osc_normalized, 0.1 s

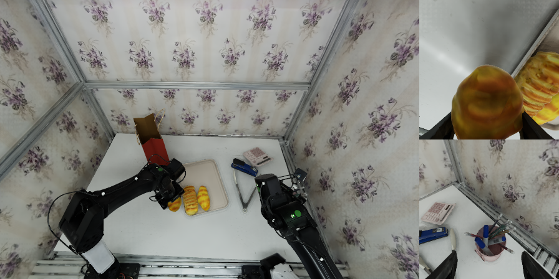R 227 -361 278, 62 -63 -46, -71 -71 0, 70. L 265 92 82, 4 -11 -99, 67 -74 11, 62. Camera -87 -67 873, 68 0 -73, 1 -100 1

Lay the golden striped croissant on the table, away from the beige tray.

[0.000, 0.000, 0.000, 0.000, 0.000, 0.000, -0.47, -0.026, 0.088, 0.003, 0.003, 0.003, -0.015, -0.19]
